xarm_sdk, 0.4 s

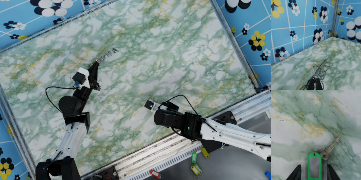R 184 -96 23, 32 25 -91, 61 -79 0, 35. L 462 63 155, 64 -77 -3, -77 -64 1, 2. Camera 281 -23 815, 4 -2 -100, -42 -91 0
right.set_servo_cartesian([184.3, -95.9, 23.3, 180.0, -24.1, 37.4])
right.set_gripper_position(319)
left.set_servo_cartesian([462.2, 63.4, 155.0, 152.7, -88.2, -22.7])
left.set_gripper_position(16)

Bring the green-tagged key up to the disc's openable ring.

right.set_servo_cartesian([182.2, -98.6, 14.8, 179.9, -23.7, 37.4])
right.set_gripper_position(308)
left.set_servo_cartesian([462.2, 63.5, 155.1, 153.7, -88.3, -23.7])
left.set_gripper_position(0)
